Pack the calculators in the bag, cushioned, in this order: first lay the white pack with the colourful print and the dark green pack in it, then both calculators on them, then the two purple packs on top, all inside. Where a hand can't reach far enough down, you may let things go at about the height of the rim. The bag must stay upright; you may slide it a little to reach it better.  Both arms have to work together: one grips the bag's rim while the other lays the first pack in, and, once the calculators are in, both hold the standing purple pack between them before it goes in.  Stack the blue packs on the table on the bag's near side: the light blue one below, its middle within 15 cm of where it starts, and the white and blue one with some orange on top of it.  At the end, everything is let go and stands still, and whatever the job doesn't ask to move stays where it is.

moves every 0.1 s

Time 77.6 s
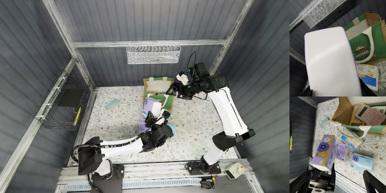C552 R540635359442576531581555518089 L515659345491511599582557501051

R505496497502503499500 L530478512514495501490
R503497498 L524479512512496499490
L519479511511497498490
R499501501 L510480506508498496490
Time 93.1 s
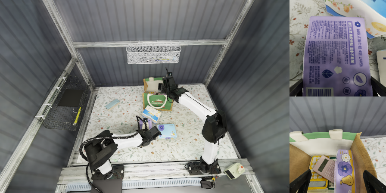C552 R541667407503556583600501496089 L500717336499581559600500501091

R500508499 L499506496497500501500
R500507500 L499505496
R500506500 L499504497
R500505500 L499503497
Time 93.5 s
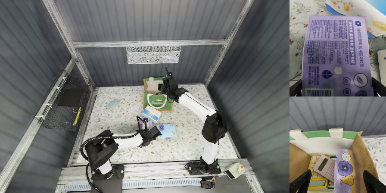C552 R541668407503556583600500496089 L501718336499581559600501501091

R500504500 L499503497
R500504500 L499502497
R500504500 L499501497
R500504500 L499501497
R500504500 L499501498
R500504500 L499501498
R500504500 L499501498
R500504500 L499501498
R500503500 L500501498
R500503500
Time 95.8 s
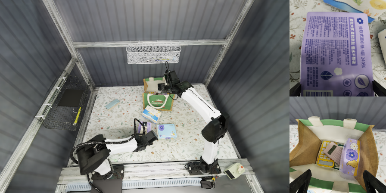C552 R536661396486572568599505515089 L497717328506581559599503486086

R479473445485476507500 L509468515528521496490
R477475444485476507500 L510464519529520495490
R475479442484476507500 L511461522530520494490
R475481441484475508500 L512457524531520494490
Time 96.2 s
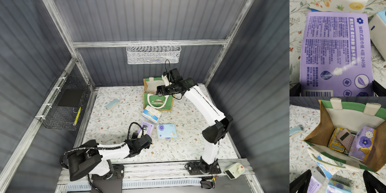C552 R531657383470581551593514533089 L497716328521571567593507463086

R476486442484475508500 L513454527531520492490
R477490443483475507500 L514452529532520492490
R476494444483475507500 L514449530532520491490
R475496446483475508500 L516446530533521490490
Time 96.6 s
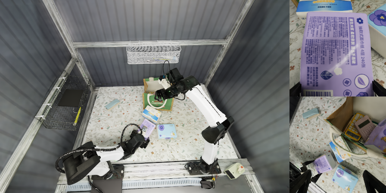C552 R525655369456585529583526549089 L496715331537560571583513445086

R476508450482475507500 L515443530533521489490
R477516453481475507500 L517440530534521488490
R483510466487481506500 L518437530535522488490
R489504476491488505500 L518435530536523487490
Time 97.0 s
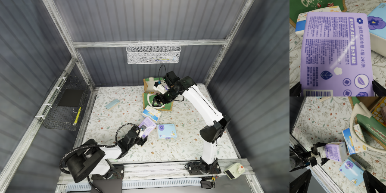C552 R520660359450586507572537559089 L496713337552551569570520432086

R493498484496493504500 L518432529537523487490
R495497488497495503500 L518429528539524486490
R496497490498496502500 L518430522535518486490
R496495491499496502500 L517427523536518486490
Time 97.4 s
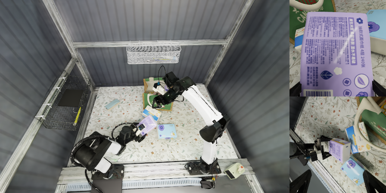C552 R519660357448586503569540560089 L497711341567541562556526421086

R496495492499497502500 L516429520533512487490
R497495494 L513429526535513487490
R499496497 L512430527537516487490
R500496499 L510430529539518487490
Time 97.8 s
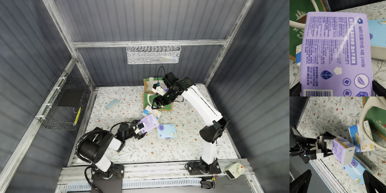C552 R519660355447585501567542561089 L499707344578531555546532417086

R501496500 L509433523536514489490
R501496500 L510433517536514489490
R501497501 L509437514535514490490
R501497501 L506441517534512491490
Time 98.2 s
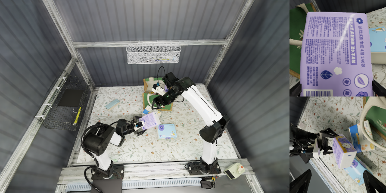C552 R519660355447585500567542561089 L501701348587519545535540415086

R500497501 L504446515530508492490
R500497501 L504446513530508492490
R500497501 L503448513530509492490
R500497501 L502450516531509493490
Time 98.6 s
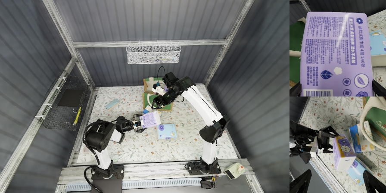C552 R518659355447585501567542561089 L502698349592512537527547416086

R501498500 L501452515530508493490
L501455511527505494490
L501458508524502494490
L500461508522499495490
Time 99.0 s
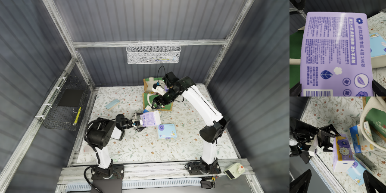C552 R518659355447585501567541561089 L503695350595508530522552417086

L499462510521498495490
L499463511521497495490
L499463512520497495490
R500502501 L498465511519497495490
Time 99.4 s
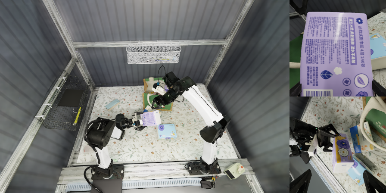C552 R519659355446584502567541562089 L503693351595506530522556420086

R500502501 L498470508516497495490
R500502500 L498476505513497496490
R500502500 L499481503509498497490
R500502501 L499487502506499498490
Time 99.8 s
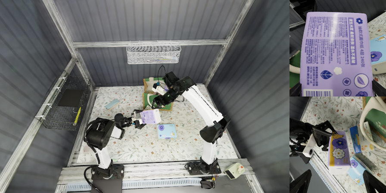C552 R519659355446584502567541562089 L503687352595499531524564427086

R500502501 L500493501503499499490
R500502500
hold
R500502501 L500502500
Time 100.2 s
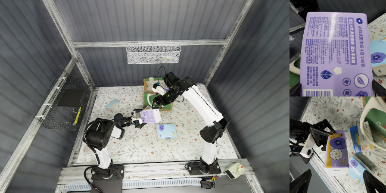C552 R519659355447585501567541562089 L503685352595498532526566429086

L500502499
L500502499
L500502499
L500502499
L500502499
L500502499
L500502499
R496507500 L500503499
R493512500 L500502499
R487520499 L500502499
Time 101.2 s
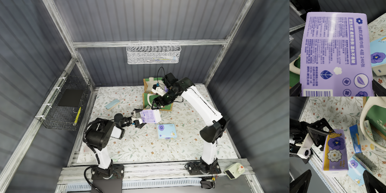C552 R518662355448585500568542561089 L503686352595498532526565429086

R482522499502499501500 L500502499
R480519499504499502500
R482513501505500503500
R484506503506500504500
